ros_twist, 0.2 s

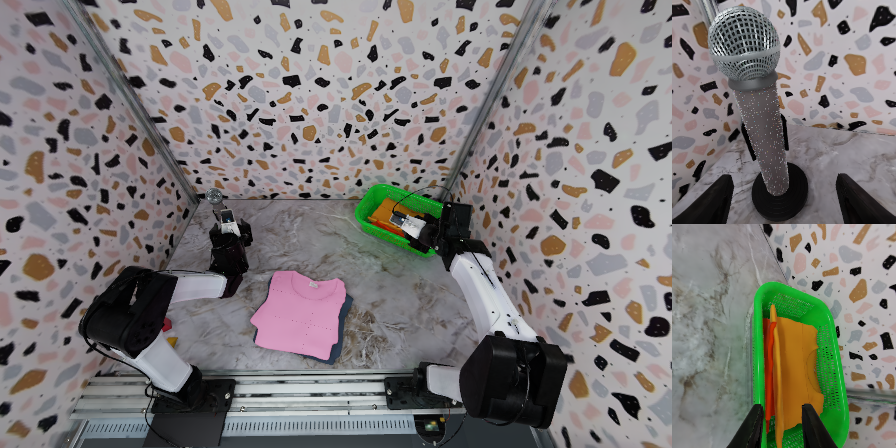R 403 -299 234, 76 28 -59, 64 -46 61, 25. L 459 283 183, 92 40 -6, 38 -91 -15, 74. Camera -56 -59 798, 64 -2 -77, -1 -100 1

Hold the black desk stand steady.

right_twist: {linear: {x: 0.000, y: 0.000, z: 0.000}, angular: {x: 0.00, y: 0.00, z: 0.00}}
right_gripper: {position: 0.026}
left_twist: {linear: {x: 0.009, y: 0.029, z: 0.000}, angular: {x: -0.05, y: -0.08, z: 0.07}}
left_gripper: {position: 0.075}
